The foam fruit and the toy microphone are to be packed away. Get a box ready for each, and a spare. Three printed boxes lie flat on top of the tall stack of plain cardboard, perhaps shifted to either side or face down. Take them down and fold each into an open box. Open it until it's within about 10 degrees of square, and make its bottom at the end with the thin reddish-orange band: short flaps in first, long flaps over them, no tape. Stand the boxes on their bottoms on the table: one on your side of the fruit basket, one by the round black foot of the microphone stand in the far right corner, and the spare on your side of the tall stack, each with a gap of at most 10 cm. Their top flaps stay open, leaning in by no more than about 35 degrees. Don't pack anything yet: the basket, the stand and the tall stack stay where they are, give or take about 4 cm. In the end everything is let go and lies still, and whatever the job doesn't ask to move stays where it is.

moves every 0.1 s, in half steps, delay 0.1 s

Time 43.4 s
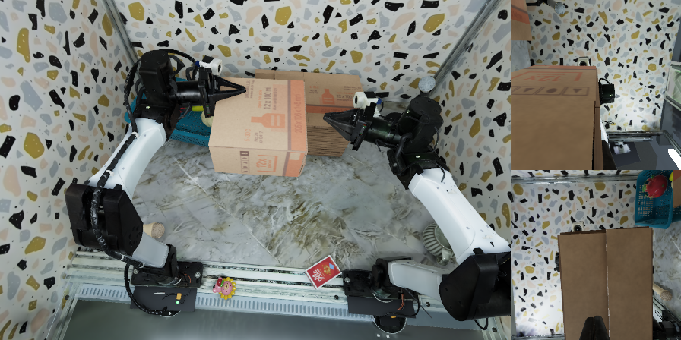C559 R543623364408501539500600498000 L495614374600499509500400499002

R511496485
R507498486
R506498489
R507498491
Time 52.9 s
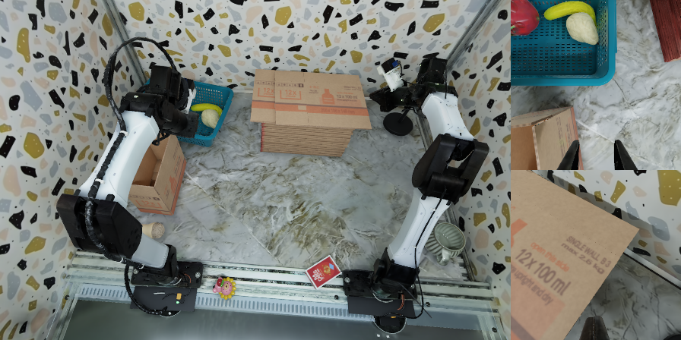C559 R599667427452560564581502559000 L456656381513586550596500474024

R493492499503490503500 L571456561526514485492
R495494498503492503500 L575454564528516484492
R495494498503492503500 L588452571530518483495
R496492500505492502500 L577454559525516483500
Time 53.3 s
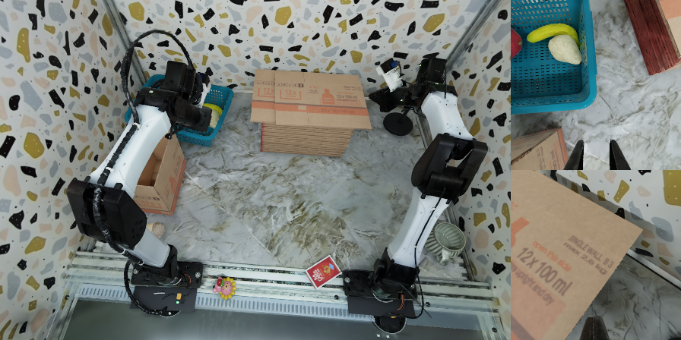C559 R598667427451561563580502560000 L463656387518583552595499467017

R496492500505492502500 L575454560525516483495
R496492500503492503500 L578450563527518482500
R496492500503490503500 L592448570530522483500
R497492499503492503500 L578452556526518485500
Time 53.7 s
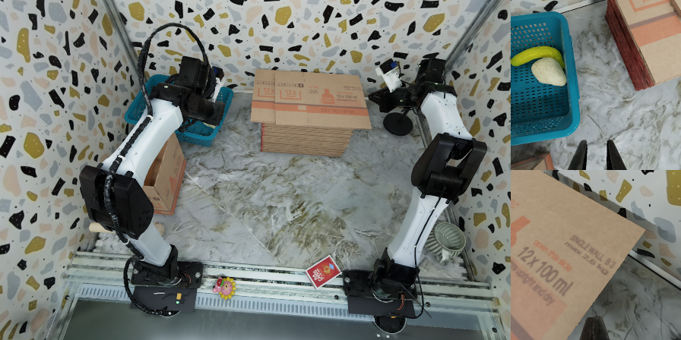C559 R598668427450560562579502562000 L475655395526580555591498459012

R497494497503492503500 L580452556526520485500
R496494495503492503500 L580448557526520485500
R496496495503490503500 L593446567530524483500
R497496497503492501500 L579450554526520485500
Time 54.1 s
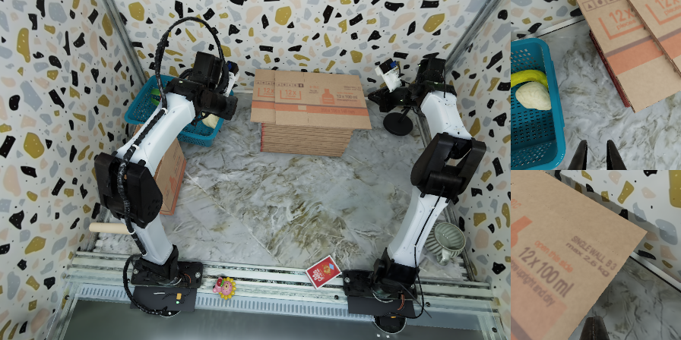C559 R598668427449560562578502563000 L485655401533576556588497452012

R497498497503492501500 L580452551525520483495
R497498497503492503500 L581448555525522483495
R497498497503490503500 L594444565529524481500
R497496497503492503500 L579448549525522483500
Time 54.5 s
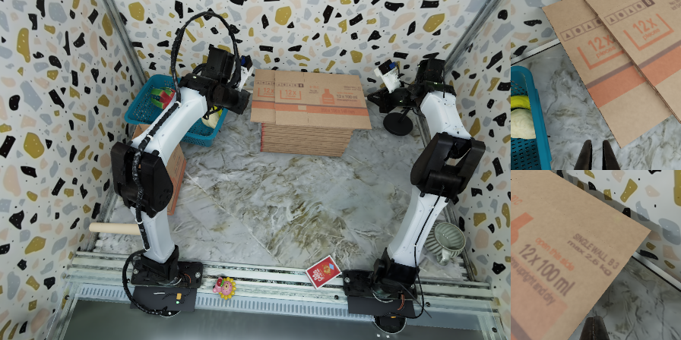C559 R597669427448560561577501564000 L494655408540573556583497445005

R497502497503492503500 L580454547525522483500
R497506497503494503500 L582452550525524483500
R497512497503494503500 L593448563529526481500
R498522496502496504500 L585474564526524485494
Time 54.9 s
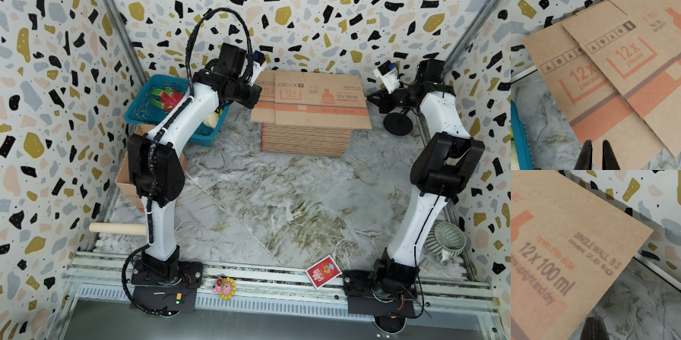C559 R597669427447560560576501565000 L504655415547569556578498437005

R498530496502496504500 L573498561522518486494
R498532494502496504500 L555508555519514488500
R497520497503496503500 L542508548518510486500
R497508499503496503500 L534496540520508485500
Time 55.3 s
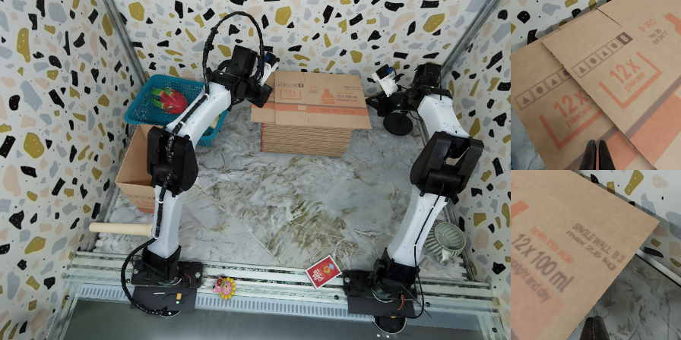C559 R597673427447561560576502565000 L511661422551567554574498433000

R499500498503496503500 L529484533522508484500
R499498498503496503500 L529488527519508488500
R499500498503496503500 L526490522515508489500
R499500498503496503500 L525496518513506490500
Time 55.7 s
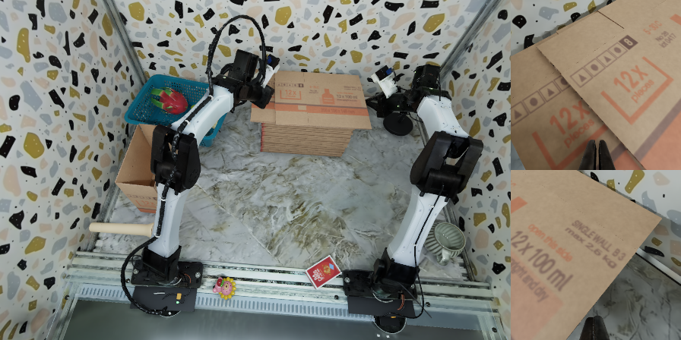C559 R597674427447560560576502565000 L514665425553564556573499432000

R498500496503496503500 L521496513513506490500
R498502496 L520496511511506491500
R497504497 L520492511513506490500
L519494509511506491500
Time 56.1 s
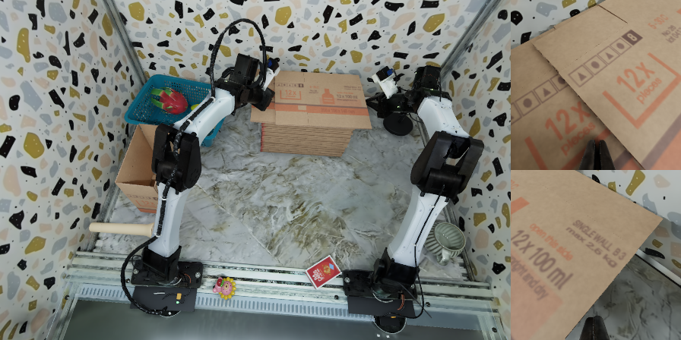C559 R597674427446559560575502566000 L514668426553564556573499432000

L518498508510506492500
L514498503506506493500
L513498501504504494500
L513498499504504494500
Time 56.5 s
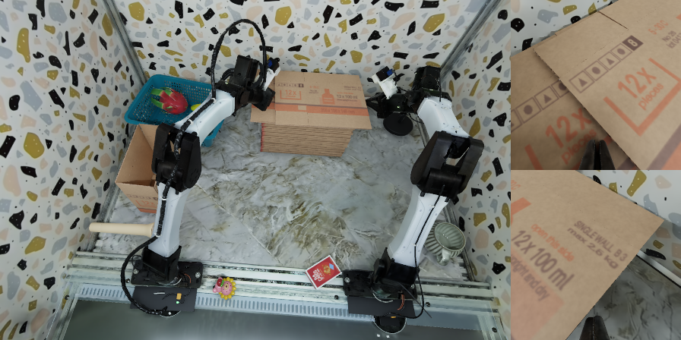C559 R597674427445559560574502567000 L515669427554561558573500431000

L513498499504504494500
L513498499502504495500
L510498498502504495500
L509498496
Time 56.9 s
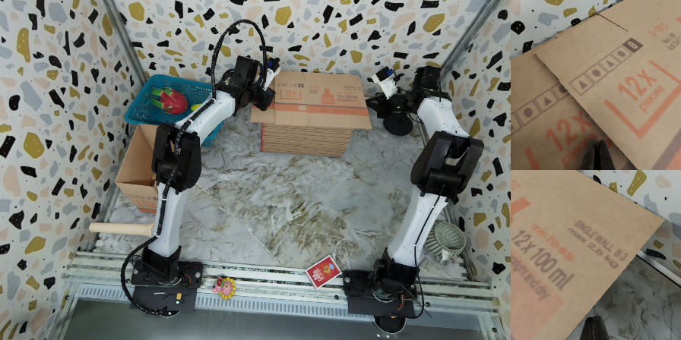C559 R597674427445559560574502567000 L515669428555560558572501431000

L507498497
L505500496
L500500496
L500498496
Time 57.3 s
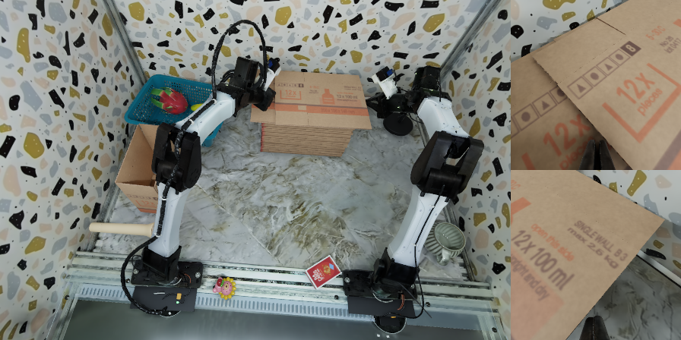C559 R597674427445559560574502567000 L516669428556558559572501430000

L500498496
L500498496
L500498496
L500500496
L498500496
L498500496
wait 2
R489504500500496500500 L497510497
R479510502500492500500 L497518497
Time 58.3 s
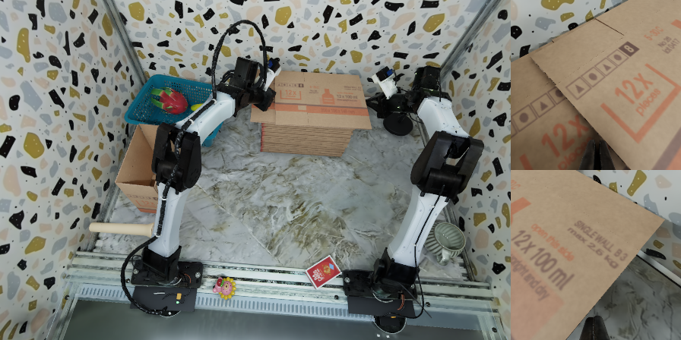C559 R597674427445559560574502567000 L516669428557558558571500430000

R475510502500492500500 L502518499
R470510502500494500500 L504518500
R468504502498492501500 L507518501
R468496502498490501500 L509518501
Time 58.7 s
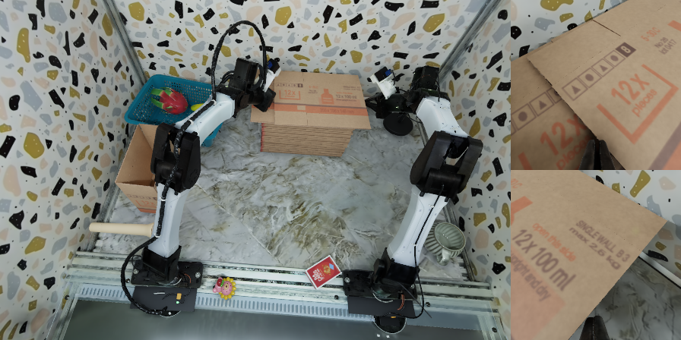C559 R596674427445559559574501568000 L516669428558557558571500430000

R466482501498484501500 L512518502497500503500
R464470502498480501500 L513518501497502503500
R464462502496478510500 L513518501
R464460498490478524500 L514518503497506503500
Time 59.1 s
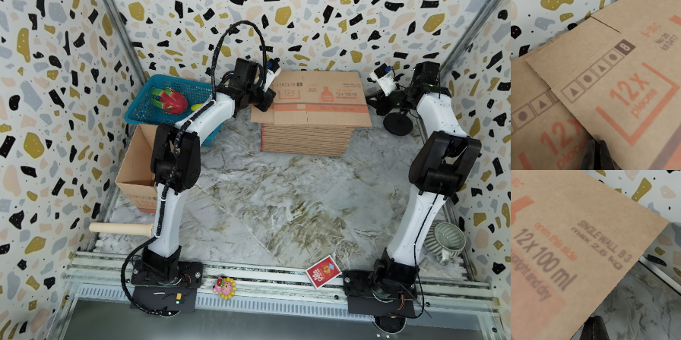C559 R595671428444559558571499570000 L516669428558557558571500430000

R464460491485486537500 L514514503492498492500
R466460486480494545500 L514510503487492479500
R464456480475504549500 L512508504481484469500
R460448488474510552500 L510504504478480464500
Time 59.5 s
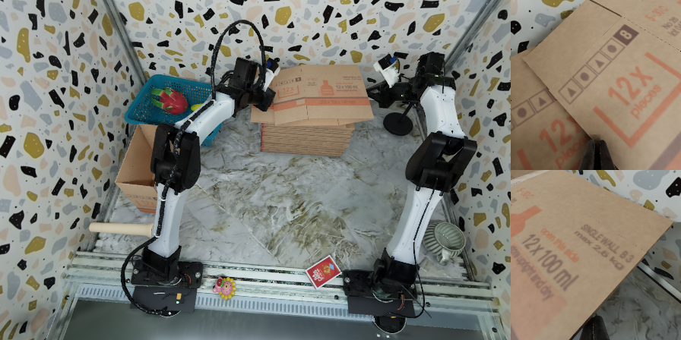C559 R594665429437555555568507573000 L516669427558558558572496431000

R451442492472512546500 L506502504478478462500
R444434495474514541500 L503498503478476462500
R431428496477512533500 L499498503480478463500
R420418496481510527500 L497494503482480466500
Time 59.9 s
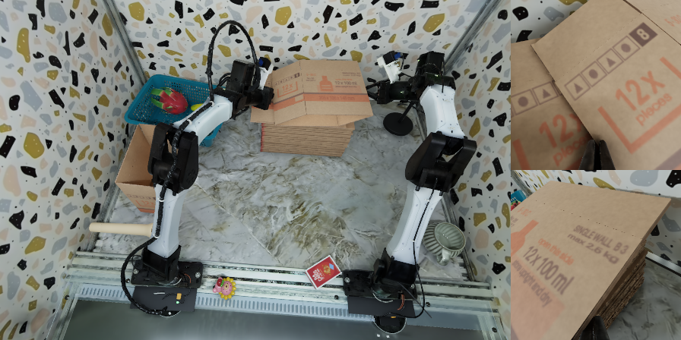C559 R591662428431549553571532563000 L516668427561554558577477441000

R420416496489506520500 L497494503485484474500
R429414497498504510500 L497494503490488480500
R446422495502504506500 L499494503494492485500
R461432495504504500500 L499494503497494488500
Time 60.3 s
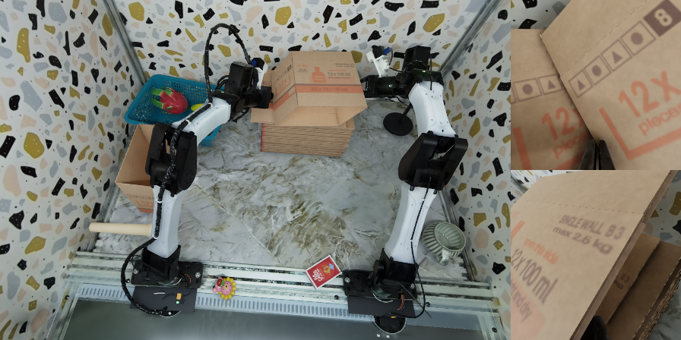C559 R578658429427547549568547556000 L516668427563550559577460451000

R470440495506506500500 L500494504499496492500
R475446497508504499500 L502494504
R473448498510502498500 L502494504
R480454498510502498500 L502494504
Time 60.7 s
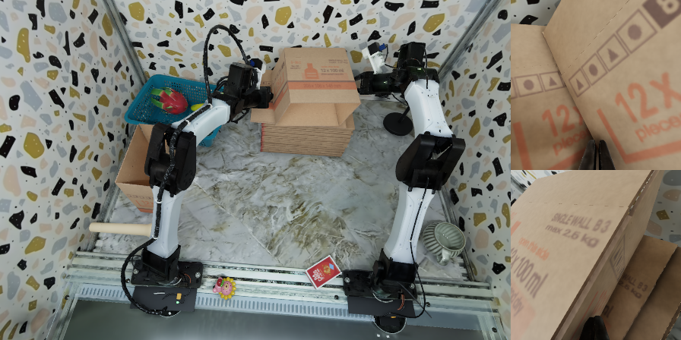C559 R574655429427548549568549554000 L516668427564549559577456453000

R480460498509502496500 L500494504
R480460498508502494500 L500494504
R477460497508502494500 L500494504
R481460497508502494500 L500494504
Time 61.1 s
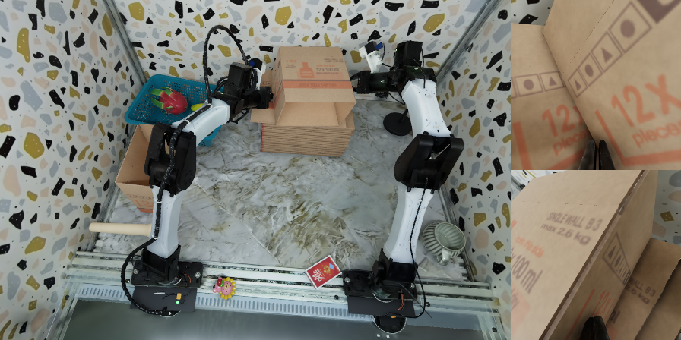C559 R572655429427548549569549554000 L516668427564549559577456453000

R488458496508502494500 L500494504
R492456497509502496500 L502494504
R497456497509502496500 L502494504
R496456495509502496500 L500494504
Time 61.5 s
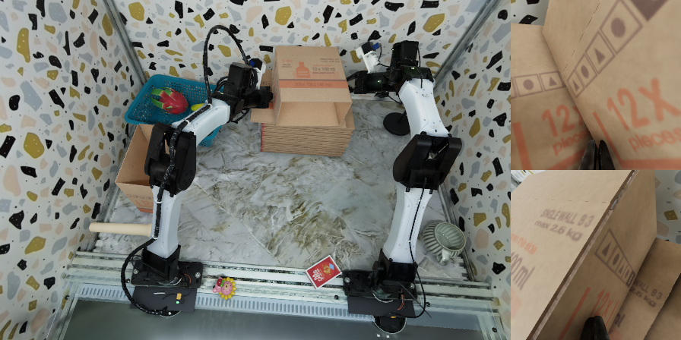C559 R570655429428549549569549554000 L516668427564549559577456453000

R496456495509502496500 L500494504
R496458495510500498500 L500494504
R497464497508500499500 L500494504
R497478499 L500494504
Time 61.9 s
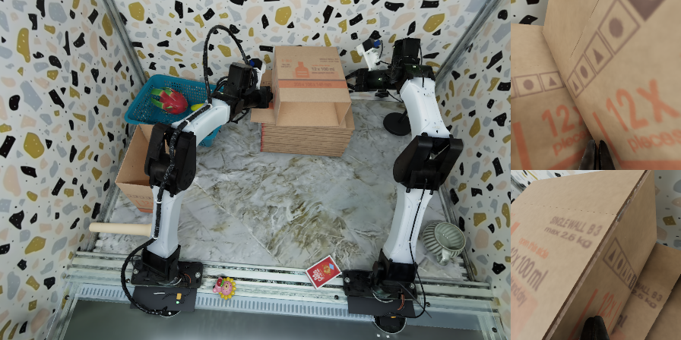C559 R570653429429549550570547554000 L516668427564549559577456453000

R498496501 L502494504
R500508500 L500494504
R500512500 L499496503
R501512502 L499496503
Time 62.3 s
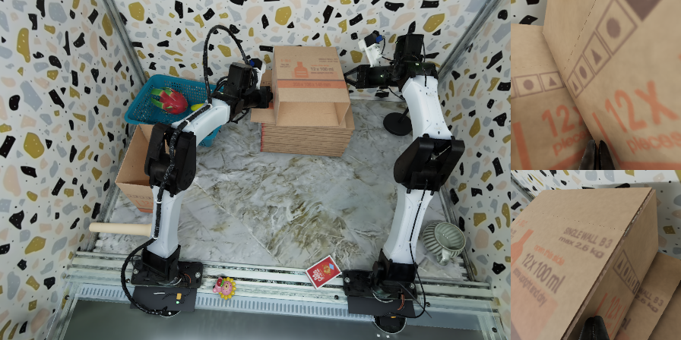C559 R570648428429547552570545556000 L516668427564549559577456453000

R501510502 L501496502
R501510502 L501496502
R501510502 L501496502
R501510502 L499496503
R501510502 L499496503
R501510502 L501496502
R530506498 L477480501501494493500
R558502493 L452462500501488487500
R561490470495502509514 L440446491500482480514
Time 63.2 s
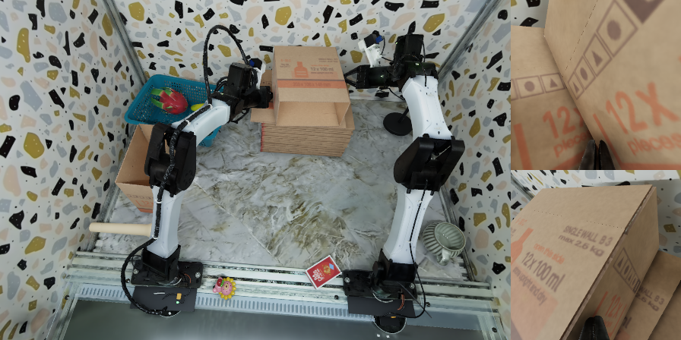C559 R570649428429548551570545556000 L516668427564548560577456453000

R564484451493506520508 L434430482503476475506
R536480426487508531514 L458424468507474469507
R509446414494508537508 L486424456510472466500
R495418426504506535506 L498434460508474468500
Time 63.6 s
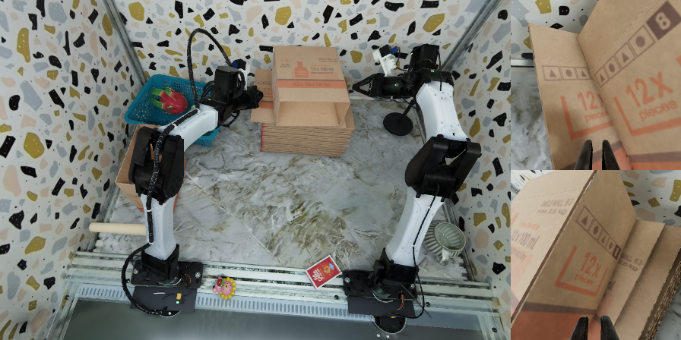C559 R580652422429549550570555546011 L506665424561544566577449463005

R494410429508508536511 L506438458508474466507
R497422430503508538511 L508440456510472466507
R503446434498508536506 L500444459508472468500
R505446435496510536511 L498440458510470466507
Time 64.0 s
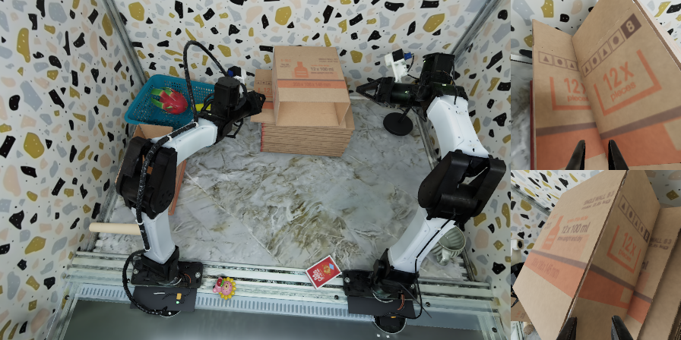C559 R578642407424537554561568540028 L507660414558535574573438472015

R503446429495510539511 L498436458511466465507
R502448432496510536506 L496442458510468468500
R503442429498510536511 L497442456508468466508
R505440429496510536511 L492444456507466465508
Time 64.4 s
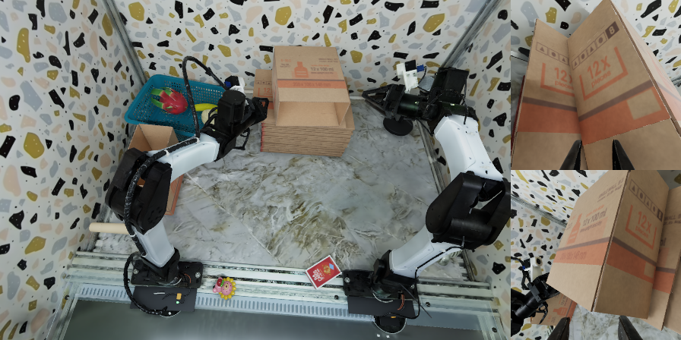C559 R579637396423527558551580530041 L509655406552526582567429480023

R505450433495508535506 L489450459506468467505
R506450430493510535512 L490452456508468466508
R504452427494510537511 L489454457507466465507
R504460431493510535506 L488460460506468467500
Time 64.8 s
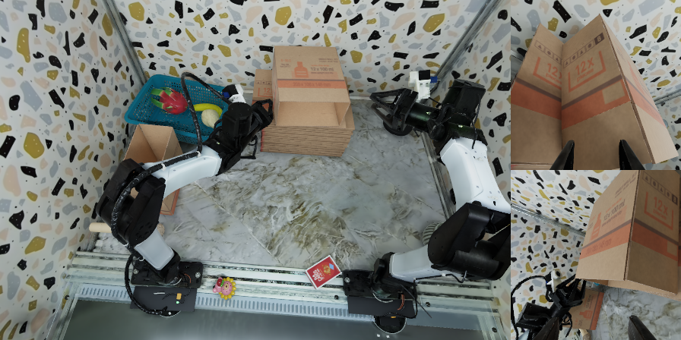C559 R579631384423517562538589523057 L510650398544517588559420486034

R504466457498506522500 L501462465505464465507
R505476485501502513500 L509464470505460461507
R507492501502500506500 L526474480504456457510
R508500503 L536484494503454455506
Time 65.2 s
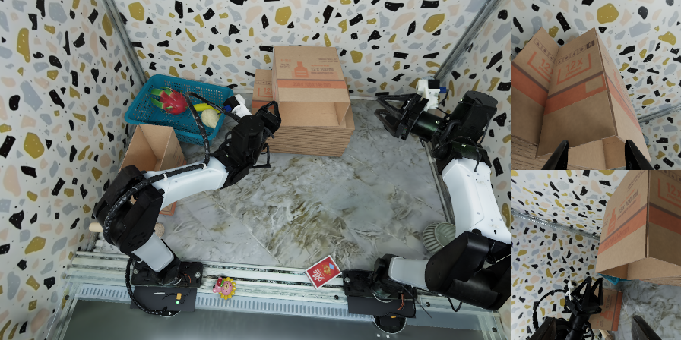C559 R578626377424510564529594520060 L514645390533508594547412492043

R508504503 L545492509501450456509
R509506505 L545492514502452458506
R508506503 L524490512503462466500
R504508505 L515492511502464469506
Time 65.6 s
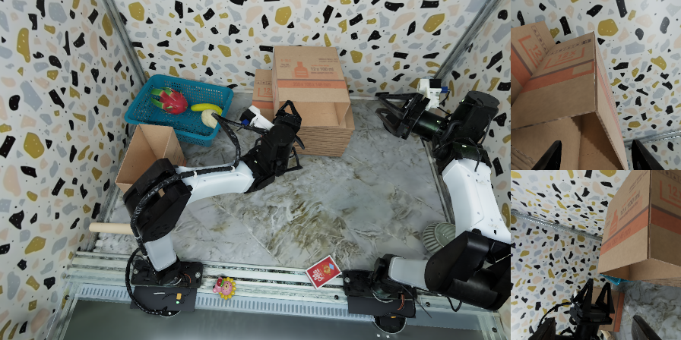C559 R579625377424508564528594521060 L524644389516503599530405498052

R502506504 L515496509502468473506
R502506504 L522498510501470476500
R501504502 L522506506499478483500
L515512509498482486500
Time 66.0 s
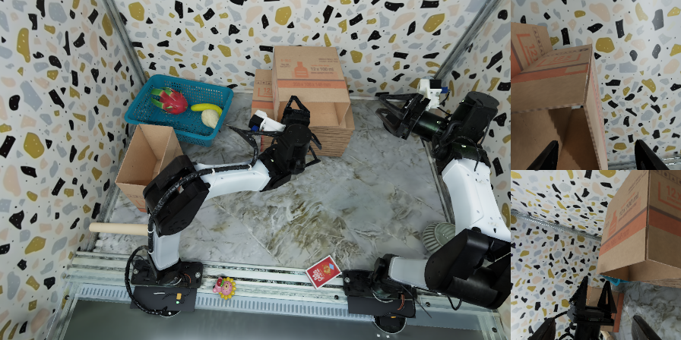C559 R579626377424508564528594521060 L527642390503499600517401499058

L507512517497484488500
L505514522496484491500
L506514524497486493500
L506518526495486493500
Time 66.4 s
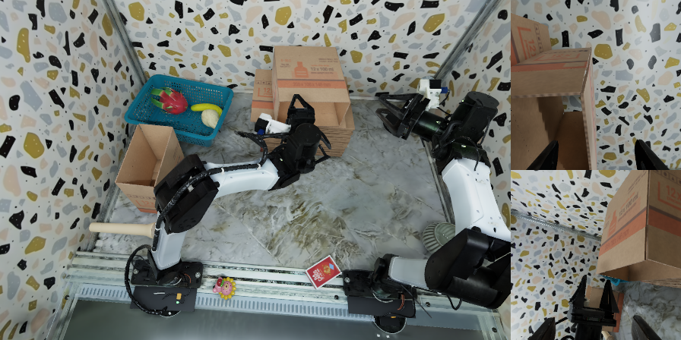C559 R579626378424508564528594521060 L530641391495498600506400498058

L506522524495488498500
L504524520494490502500
L500526515493494505500
L499524513492496508500
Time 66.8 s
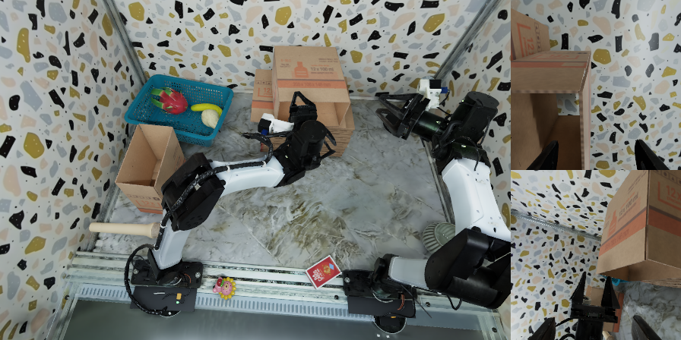C559 R579626378424508564528594521060 L530640393491497600500400497058

L501522513493496509500
L501522513493496509500
L503520512495498509500
L502520510495498509500
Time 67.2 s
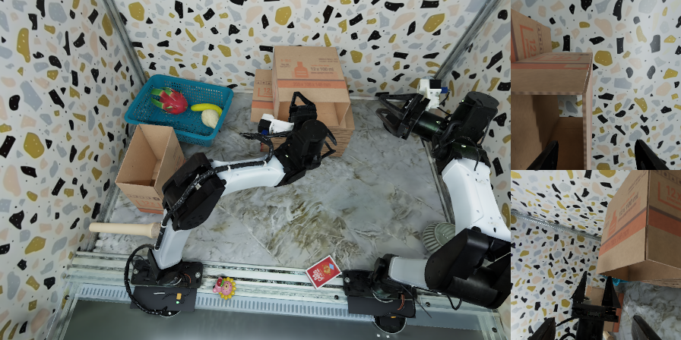C559 R579626378424508564528594521060 L530641393489498599500400498058

L500516506496500506500
L501508502
hold
hold
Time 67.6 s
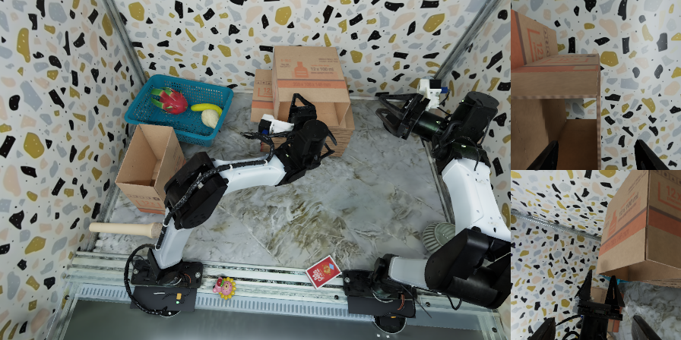C559 R579626378424508564528594521060 L530644394488500599504400500058

L502496499
L502496499
L502496499
L502496499
L502496499
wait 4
R502498499499500503500 L496498521
R504496498497498503500 L492498542
R506492498496498506500 L491500562500500500496
R503488497496496506500 L494510570
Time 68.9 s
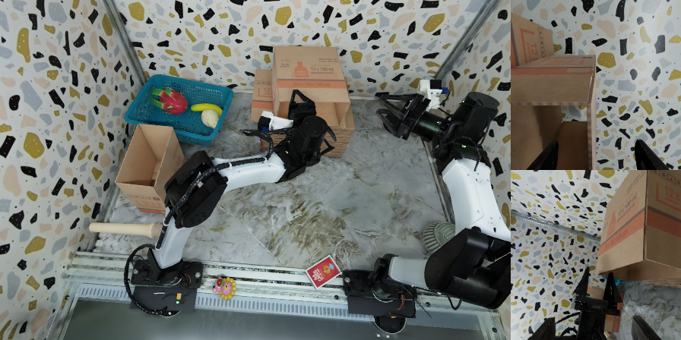C559 R580626377424508565527594520060 L529642398488499599502400499057

R503486497496496506500 L503518568496502506493
R501482497496496506500 L508520566496504506495
R503478497496496506500 L510520544496504506472
R503474497499496507500 L507518523496504506474
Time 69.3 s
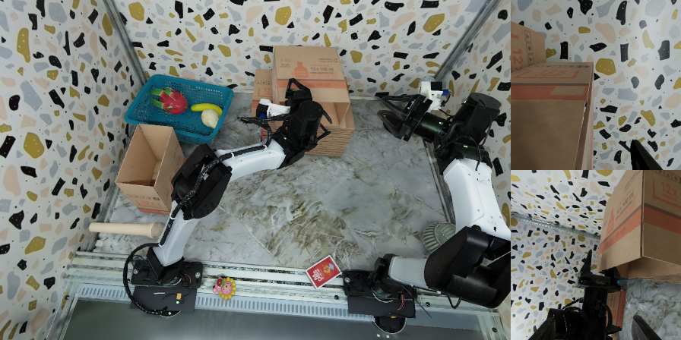C559 R581627377423508564525595517060 L528641409486498599501400499045

R503470497499496507500 L509516505496504506461
R503468497500496506500 L509514501496504506474
R504466498502496504500 L507512501495504504491
R504464498502496504500 L507508501
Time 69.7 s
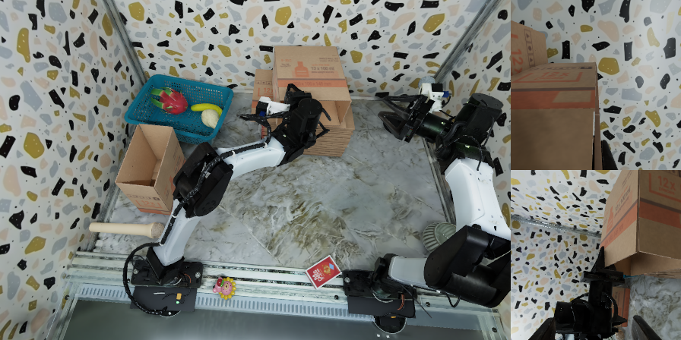C559 R582626377423508563521597514060 L528643410487500599503400500002

R504464498502496504500 L504508500
R501468497500496506500 L503508501
R501470497500496506500 L502478499
R501470497500496504500 L501448497
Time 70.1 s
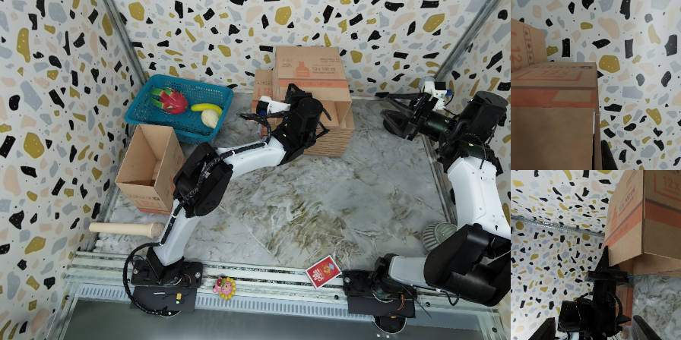C559 R583625376422507562519597513060 L529642411488500599503400501002

R502470499 L499434498
R504468498503496503500 L498414494
R503470497 L495402493
R501472497502496504500 L494404492
